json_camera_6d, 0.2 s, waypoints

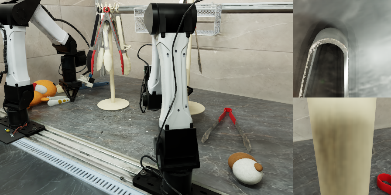R 154 -28 831, 78 -13 61, 62 25 -74, 17. L -343 6 1029, -2 94 33, 66 26 -70, 4. Camera 372, 0 -94 -34
{"right": {"position": [0.154, -0.028, 0.831], "rotation": [0.051, -0.959, -0.278, 0.622, 0.249, -0.743], "gripper": 0.017}, "left": {"position": [-0.343, 0.006, 1.029], "rotation": [0.749, -0.206, 0.629, 0.662, 0.258, -0.704], "gripper": 0.004}}

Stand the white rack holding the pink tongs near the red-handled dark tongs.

{"right": {"position": [0.156, -0.055, 0.818], "rotation": [0.082, -0.887, -0.453, 0.600, 0.408, -0.689], "gripper": 0.000}, "left": {"position": [-0.343, 0.010, 1.029], "rotation": [0.751, -0.209, 0.626, 0.660, 0.260, -0.705], "gripper": 0.000}}
